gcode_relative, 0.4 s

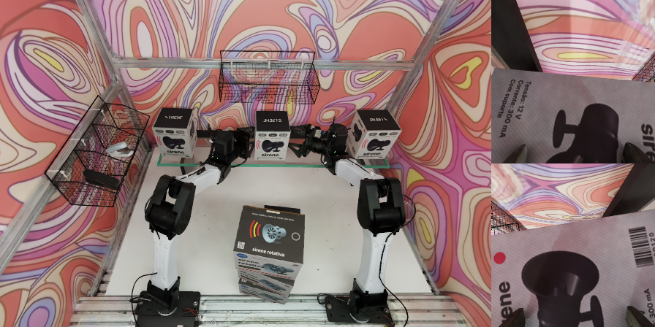R 556 -106 242, 53 85 -9, -17 0 -99, 73. L 557 47 239, 82 -56 -11, 13 0 99, 69. Camera -155 54 881, 66 2 -75, 3 -100 0

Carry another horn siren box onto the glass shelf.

T1 G91 G1 X21.7 Y-37.3 Z-1.5 A-1.1 B0.2 C-8.3 S72.5
T2 G91 G1 X10.2 Y16.1 Z-3.6 A0.3 B0.1 C1.9 S68.9
